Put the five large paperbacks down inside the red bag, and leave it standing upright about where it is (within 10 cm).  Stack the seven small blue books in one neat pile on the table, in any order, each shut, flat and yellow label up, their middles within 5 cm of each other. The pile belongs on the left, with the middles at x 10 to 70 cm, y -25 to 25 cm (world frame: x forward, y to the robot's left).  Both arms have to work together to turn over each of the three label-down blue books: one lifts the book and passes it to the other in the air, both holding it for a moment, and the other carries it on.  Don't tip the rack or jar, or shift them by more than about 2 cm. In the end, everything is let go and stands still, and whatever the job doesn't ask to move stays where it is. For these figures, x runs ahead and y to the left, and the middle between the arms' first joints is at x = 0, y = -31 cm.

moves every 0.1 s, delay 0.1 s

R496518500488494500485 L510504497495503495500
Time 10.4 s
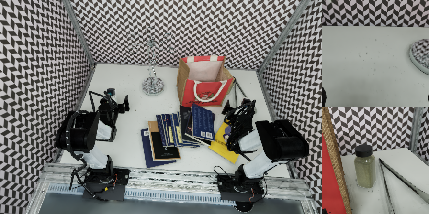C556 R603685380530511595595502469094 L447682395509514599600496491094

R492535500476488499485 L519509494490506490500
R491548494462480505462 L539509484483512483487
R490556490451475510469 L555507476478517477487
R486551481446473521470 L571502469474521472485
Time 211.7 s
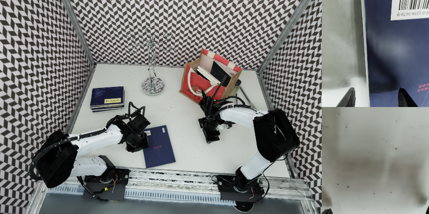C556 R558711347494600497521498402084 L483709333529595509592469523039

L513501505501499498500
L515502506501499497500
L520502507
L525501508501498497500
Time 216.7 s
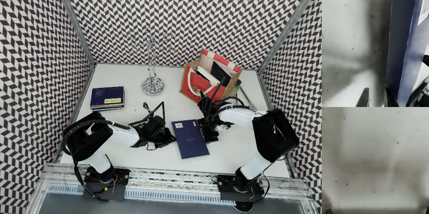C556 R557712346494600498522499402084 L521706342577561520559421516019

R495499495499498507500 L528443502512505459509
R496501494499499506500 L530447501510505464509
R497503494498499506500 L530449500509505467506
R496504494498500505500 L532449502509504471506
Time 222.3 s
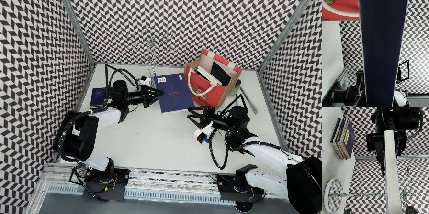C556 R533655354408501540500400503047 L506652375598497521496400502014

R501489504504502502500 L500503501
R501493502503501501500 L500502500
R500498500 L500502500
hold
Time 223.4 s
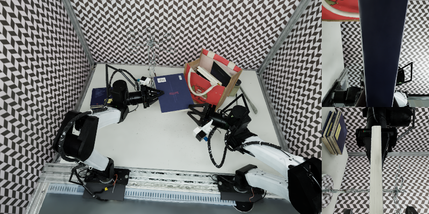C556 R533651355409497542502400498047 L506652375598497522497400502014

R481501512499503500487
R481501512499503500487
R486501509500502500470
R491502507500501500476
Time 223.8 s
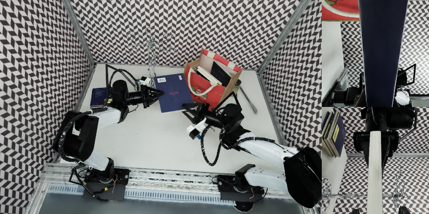C556 R526651357409497542502400498023 L506652375598497522497400502014

R496503504499501500477
R497500502500500500487
R498500502500500500487 L500502499499500500514
R498499502500500500487 L500501499499500500505
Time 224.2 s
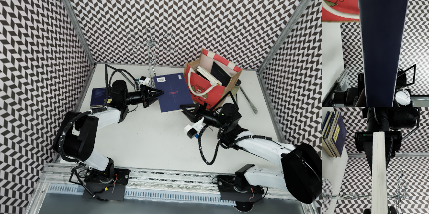C556 R525652358410498543502400499013 L506652375597497522497400502014

R498500502 L498504494498501500532
R498498502 L495507489496503501525
R500497500499501501490 L483509486495504501515
R502494499497501502490 L473511483494505501500
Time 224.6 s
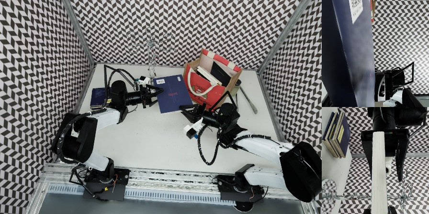C556 R525654358409501542500400502013 L505651374598496522496400500046

R506491496492503500490 L462509487495504501500
R509487493487505499490 L458506490496503501500
R514470485484507499490 L468504495497502500500
R517455478482508499490 L479506497496502500500
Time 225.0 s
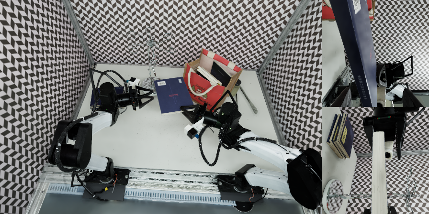C556 R527652356411507545499401513013 L491649373597495524496400497047

R519437471483508501490 L492510497494503500500
R520429468484509501490 L497511497493502500500
R519435472481508501490 L498511499493502500500
R517445478478506500490 L498512499492501501500
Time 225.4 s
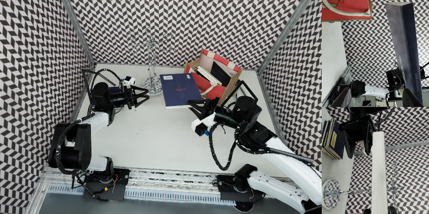C556 R531625345413507549505403523013 L490649372597495523496400495047

R521458497474507502490 L499512500492501501500
R524465510473507504490 L499512500492501501500
R532476534470510507490 L499510500494501500500
R537484550469512509490 L499508500495501500500
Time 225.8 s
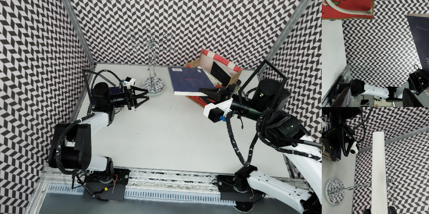C556 R540608348419515557513410542013 L489650372597496522496400499047

R539490559467513512490 L500507500496500500500
R538491560467513514490 L500504500
R538489558468514518490 L500503500
R538483555470515520490
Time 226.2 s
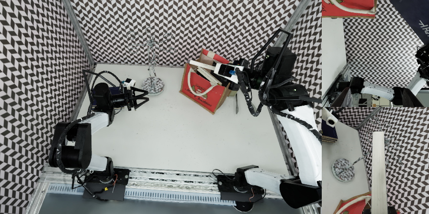C556 R556608374432530567534432565013 L489652372597497522496400501047

R537482554474515521490
R536483556476515521490
R530498550482512518490
R524510544488510514490
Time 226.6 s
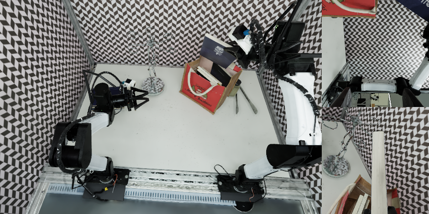C556 R569604395441534573558455568013 L489652372597497522496400503047

R513523522494505509490
R505524509500502505490
R504537509500501503490
R506543514498501502490
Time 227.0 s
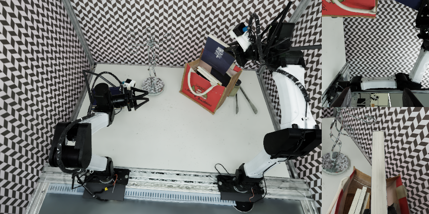C556 R572620401443542571564468570013 L489652372597497522496400503047

R507539519498501502490
R509538523497502502490
R508543526495502502490
R506550526493501501490
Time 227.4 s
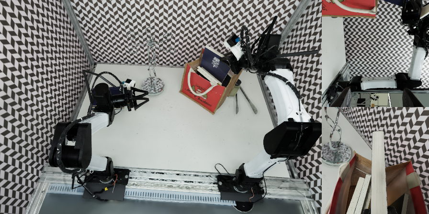C556 R573635406444547569565473571013 L489652372597497522496400503047

R505552524493501499490
R503551521495500497490
R502549516496500497490
R500548513497500497490
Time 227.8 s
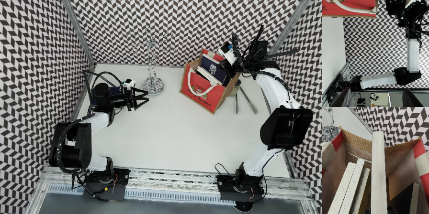C556 R575652413448555565567479571013 L489652372597497522496400503047

R499538509
R498531506
R498518503500498499514
R497509502501498500514
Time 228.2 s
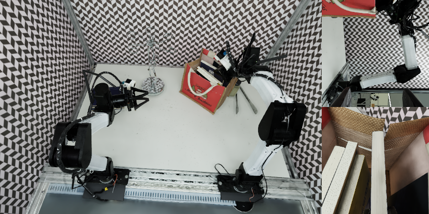C556 R575662415450558565567478571014 L489652372597497522496400503047

R497504501501497501517
R498507498499498501506
R498510496497498501500
R498511496496498502500
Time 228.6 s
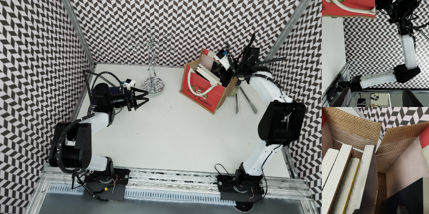C556 R575660417450555567566475570031 L489652372597497522496400503047

R498511495496498502500
R498511495496498502500
R498511495496498502500
R499511495496499501500
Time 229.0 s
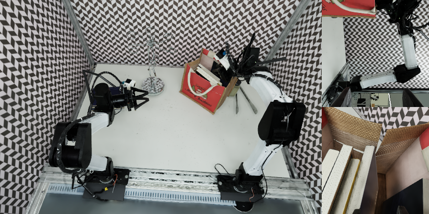C556 R575661416449555566566475571031 L489652372597497522496400503047

R500510496496499501500
R500507497497500501500
R500504498
R500504498
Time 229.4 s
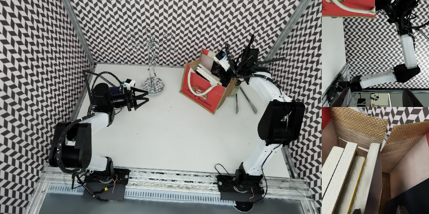C556 R574662416448556565565477572031 L489652372597497522496400503047

R501503499
R501503499
hold
hold
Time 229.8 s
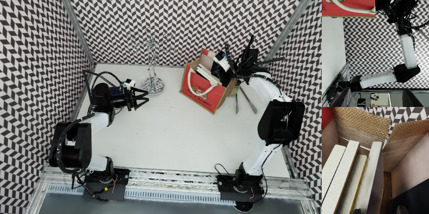C556 R574663415448556564565478573031 L489652372597497522496400503047

R502488495
R504476490499500501500
R505460487498501502500
R505445486498501504500
R513432486504504507500
R520430483507506510500
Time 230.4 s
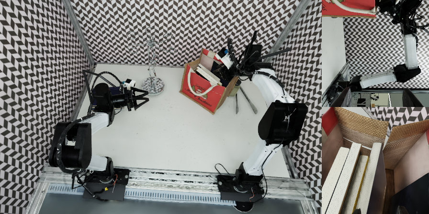C556 R576654413447558562566483573031 L489652372597497522496400503047

R535439474509510514500
R545443469512513517500
R554458467514513518510
R557469472515512517510
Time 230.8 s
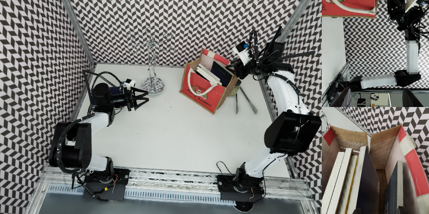C556 R591644403450548572579491561036 L489652372597497522496400503047

R559490487515508514518
R560507499514505511513
R553520508514501506507
R546528514515498502500
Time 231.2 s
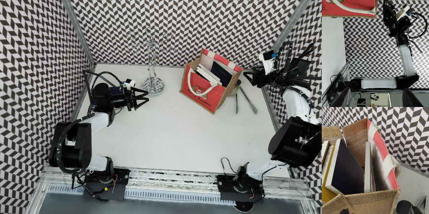C556 R612651400453536581587501550054 L489652372597497522496400503047

R532537517514495499500
R524541519513494497500
R515541520512494496500
R510540519512494496500
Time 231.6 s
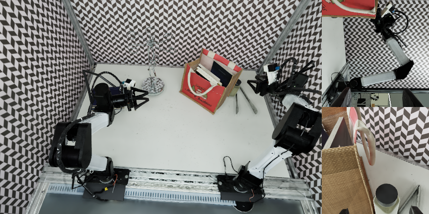C556 R621672405449532580585505552054 L489652372597497522496400503047

R505534516509496497500
R502528515508498497500
R500517511507499496500
R500511509506500496500
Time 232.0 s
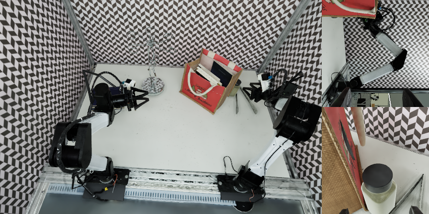C556 R622687408448531579584505554054 L489652372597497522496400503047

R500503507506499496500
R499498506505499496500
R499495505505499496500
R499494505505499497500
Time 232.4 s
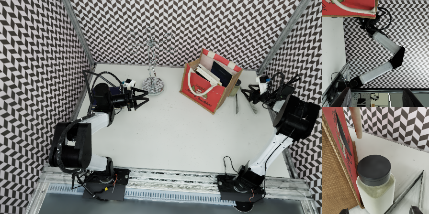C556 R622690409448530580584504554054 L489652372597497522496400503047

R498494505504499497500
R498494504504499497500
R498494504504499497500
R499495504503500497500
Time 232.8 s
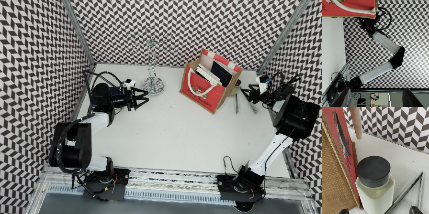C556 R622689409448530580584502554054 L489652372597497522496400503047

R499496503502500498500
R500497502
R501498501
R502498501
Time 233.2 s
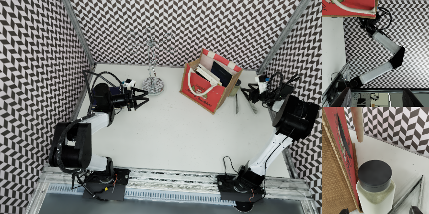C556 R622689410448529580584501555054 L489652372597497522496400503047

R502498501
R502498501
R502498501
R501498500
R501498500
R501498500
R501498500
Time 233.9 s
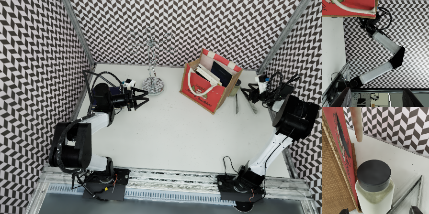C556 R622689410448529580584500554054 L489652372597497522496400503047

R501498500
R499495502501498499500
R497492504502496499500
R494493509502494499500
R489496512501492500500
R485502514500490502500
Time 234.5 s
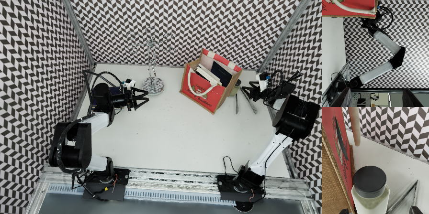C556 R622685413447528580583495556054 L489652372597497522496400503047

R483509513498490503500
R484513511497492504500
R485512509497494504500
R486510509497495504500
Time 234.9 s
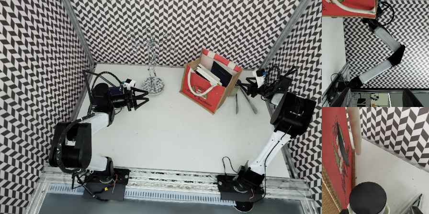C556 R619686418442529577579495561054 L489652372597497522496400503047

R487510510497496504500
R488512509497497504500
R488515507497497504500
R489517505497497503500
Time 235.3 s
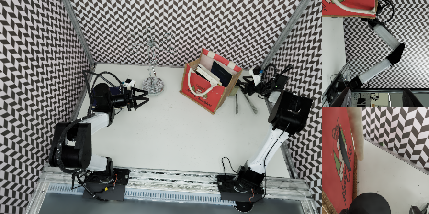C556 R616686421440528575577496563054 L489652372597497522496400503047

R490519503497497503500
R491519502496498503495
R493519500496499503495
R494519500495499503490
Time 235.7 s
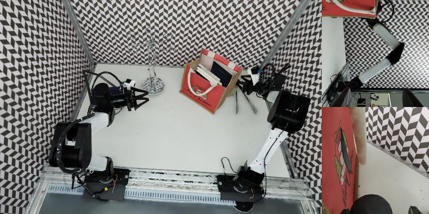C556 R614686422439527574576495565049 L489652372597497522496400503047

R495519499495499503490
R496519499495499503491
R497519499495500503500
R498512498495500503500
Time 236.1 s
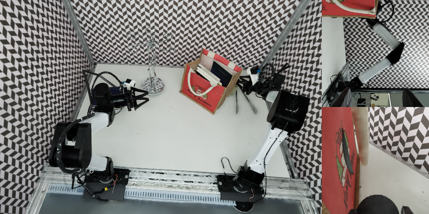C556 R613686422438527574575495565037 L489652372597497522496400503047

R499506498495500502500
R500507498495500502500
R500508499495500502500
R500511499496500501500
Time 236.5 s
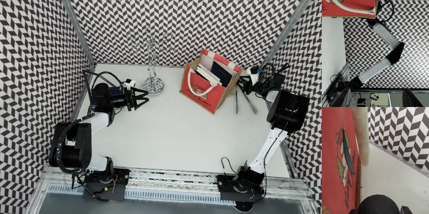C556 R613686422437527573575497566037 L489652372597497522496400503047

R499513500497500501500
R499513499497501501500
R499512499497501501500
R499513499496501501500
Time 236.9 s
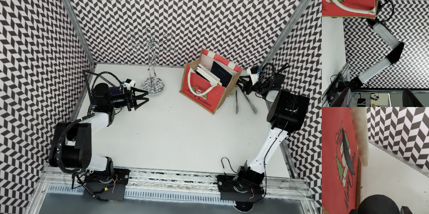C556 R613686422437527573575496566037 L489652372597497522496400503047

R499513499496501501500
R499513499496501501500
R499513499496501501500
R499512499496501501500
R499512498496500501500
R499512498496500501500
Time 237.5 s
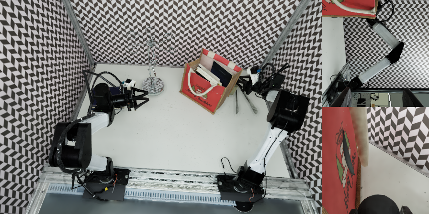C556 R613686422437527573575496566037 L489652372597497522496400503047

R499511498496500501500
R499511498496501501500
R500511498497501501500
R500511498496501501500
R500511498496501501500
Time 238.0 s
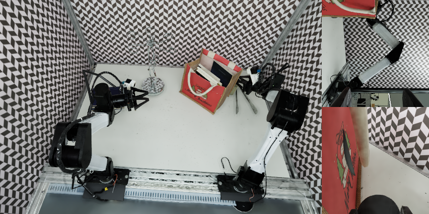C556 R613686422437526573575497566037 L489652372597497522496400503047

R500511498496501501500
R500511498496501501500
R500511498496501501500
R500511498496501501500
R500510498496501501500
R502506497497501500500
R503501497498501499500
R504498495497502498500
R505495493497502498500
R508499485494502497500
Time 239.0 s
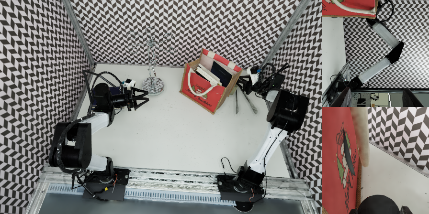C556 R613686422436527572574497567037 L489652372597497522496400503047

R512502478492503497500
R517510474491504496500
R521518472490505496500
R522529475489506496495
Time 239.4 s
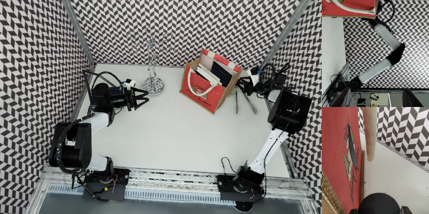C556 R614686418437531571574494567037 L489652372597497522496400503047

R521541478487506496495
R516550484487506495493
R513558490487507493495
R513566492486508494500
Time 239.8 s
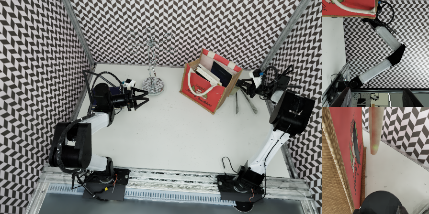C556 R615686416436530570572491569029 L489652372597497522496400503047

R513574493484509494500
R515576493482511495500
R517578493479513496500
R522576492477515496500
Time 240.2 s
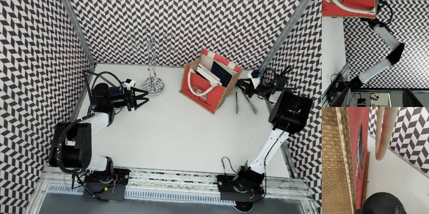C556 R613686418432525569568486572029 L489652372597497522496400503047

R523573492476516497500
R523573490475516497500
R523574489474516496500
R522575489474516496500
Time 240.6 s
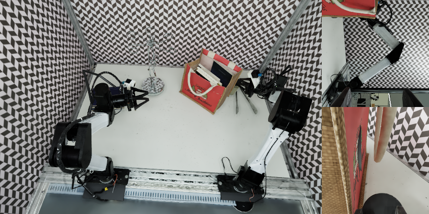C556 R613686418431524569567485572028 L489652372597497522496400503047

R522576488474516497500
R522575488474516497500
R522576487474516497500
R522575488474516497500
R522575488474516497500
R522575488474516497500
R522576487474516497500
R522575487474516497500
R522575487474516497500
R522575488474516496500
R500500500500500500500
hold
R502503500
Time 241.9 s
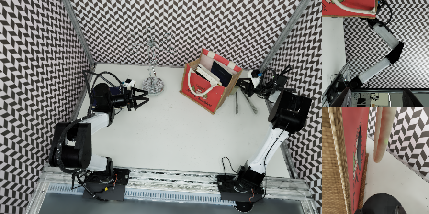C556 R613686418431524568567485573028 L489652372597497522496400503047

R504504500
R505503500
R505504500
R505504500
R504498502499503499500
R503493503498503499500
R502491504498503499500
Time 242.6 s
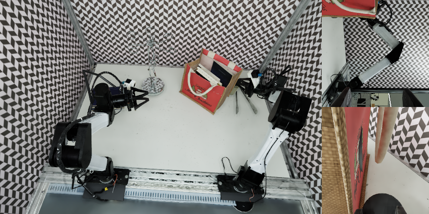C556 R613686418431524568567486573028 L489652372597497522496400503047

R502489505498503499500
R502484505496505500500
R502479505494507500500
R506473501492510500500
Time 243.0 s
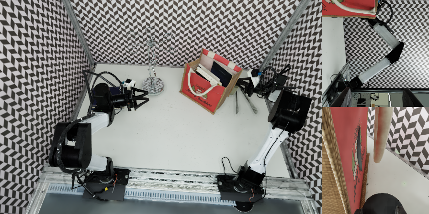C556 R613686419432526568569491572028 L489652372597497522496400503047

R511465498492512500500
R514468490492511499500
R514471483494510498500
R517471479497508497500
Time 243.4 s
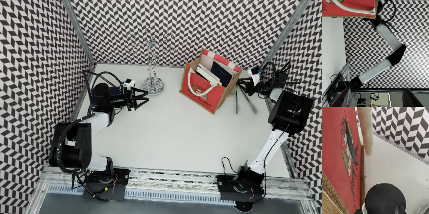C556 R615687417441538571577501564028 L489652372597497522496400503047

R523472477499507497500
R522471483502505497500
R517464489507502497500
R507457497511499497500
